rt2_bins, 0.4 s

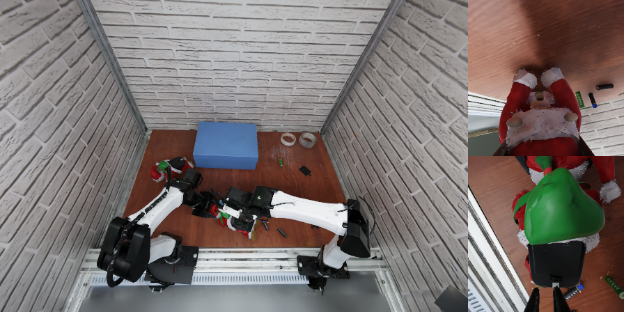R 123 40 136, 10 17 -98, 95 -30 5, 14. L 169 151 94, -1 -66 -75, 96 -22 18, 47. Camera -135 83 886, 61 1 -79, 7 -100 4

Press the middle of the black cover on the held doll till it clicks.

0 128 128 128 128 128 128 216 129 127 128 127 128 129 155
